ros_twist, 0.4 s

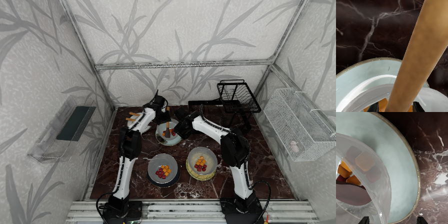R 390 -17 89, 22 27 -94, -60 -72 -35, 44. L 509 53 95, 30 -40 -87, -3 -91 41, 30. Camera -132 36 904, 67 1 -75, -3 -100 -4

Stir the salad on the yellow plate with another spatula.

right_twist: {linear: {x: 0.000, y: 0.000, z: 0.000}, angular: {x: 0.00, y: 0.00, z: 0.00}}
right_gripper: {position: 0.044}
left_twist: {linear: {x: -0.001, y: 0.001, z: -0.001}, angular: {x: 0.00, y: 0.00, z: 0.00}}
left_gripper: {position: 0.030}
